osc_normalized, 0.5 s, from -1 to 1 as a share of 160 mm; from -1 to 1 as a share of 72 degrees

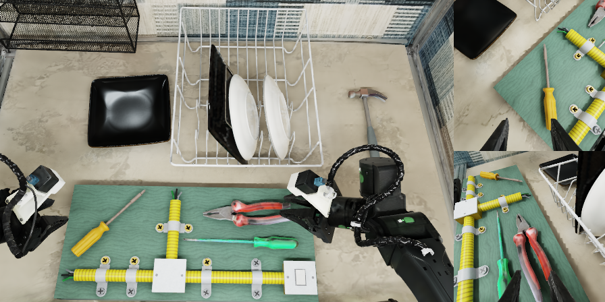R 229 -152 144, 28 80 -54, 92 -38 -9, 30. L 217 293 170, 41 -45 -79, -73 -68 1, 43. Camera 14 -6 881, 42 -3 -91, -3 -100 2

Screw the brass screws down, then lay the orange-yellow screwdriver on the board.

done
